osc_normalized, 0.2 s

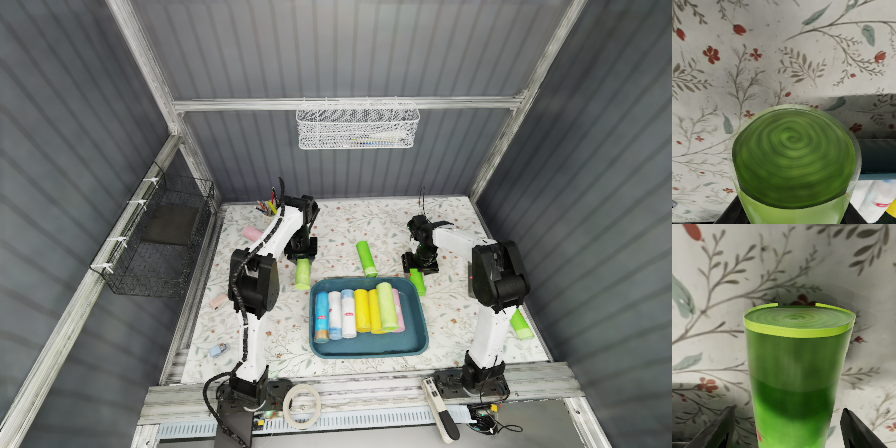R 355 -227 30, 1 2 -100, -4 -100 -2, 72. L 364 169 119, -12 -1 -99, -3 -100 2, 39. Camera -124 90 908, 63 -4 -77, -6 -100 0

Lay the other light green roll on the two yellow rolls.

[0.000, 0.000, 0.000, 0.000, 0.000, 0.000, -0.48, -0.153, -0.256, 0.066, -0.001, 0.016, 0.015, 1.00]
